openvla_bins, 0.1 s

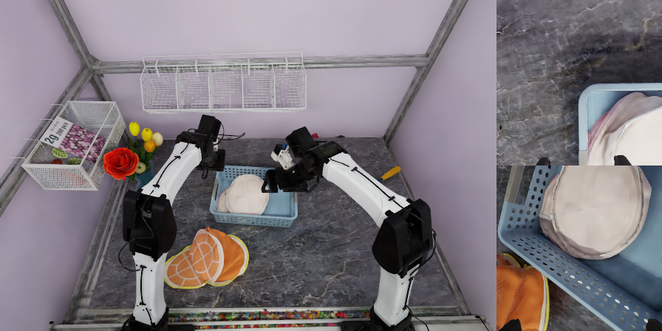R 85 73 853, -51 43 74, 83 3 55, 79. L -119 -3 952, 7 22 97, 100 5 -8, 42. Camera 892, -1 -63 -78

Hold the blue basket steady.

133 124 131 130 127 129 216 128 129 132 128 128 128 112
